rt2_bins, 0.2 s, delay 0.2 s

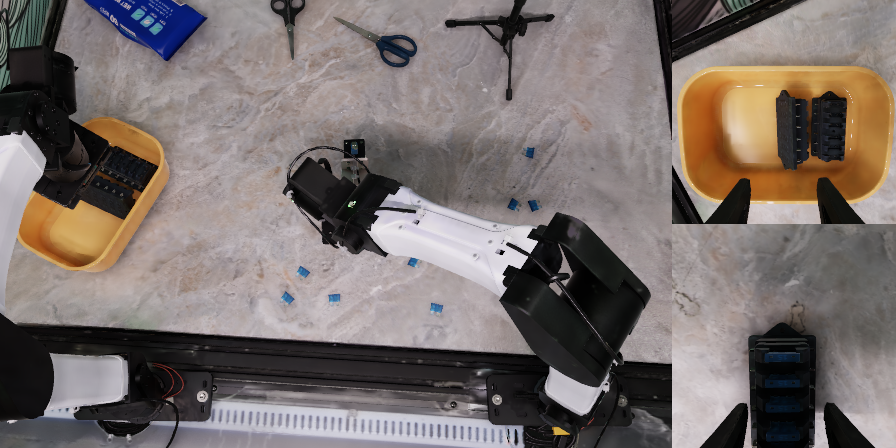R 270 -11 33, 35 0 -93, 3 -100 1, 52. L 295 387 140, 15 31 -94, 90 -43 0, 46. Camera -2 -5 845, 31 3 -95, 1 -100 -3

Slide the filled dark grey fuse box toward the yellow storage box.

0 128 129 128 128 127 128 105 128 128 128 128 128 128 124
